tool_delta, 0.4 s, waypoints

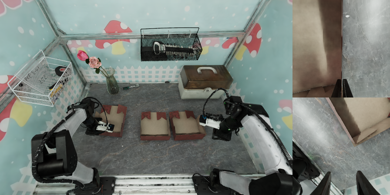R 357 631 257, -9 100 4, 49 1 87, 40. L -287 734 315, 10 100 0, -11 1 -99, 1. Camera 797, 0 78 62, 100 0 0

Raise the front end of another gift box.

R500500500500500500501 L502507503498501500499
